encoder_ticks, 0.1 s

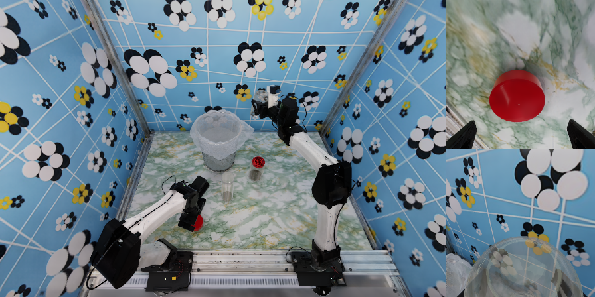R joints 16 119 108 12 -13 3, 609 -94 359, 88 48 0, 48 -88 -5, 67. L joints -32 71 44 -60 0 -104, 160 205 65, 1 -2 -100, 95 -31 2, 92. Camera -118 77 881, 64 0 -77, 0 -100 0
2231,3405,3282,2179,1905,2077,67,1681,2858,2545,1362,2051,868,92

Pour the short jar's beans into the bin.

2199,3401,3211,2267,1857,2066,25,1684,2848,2550,1341,2052,870,92
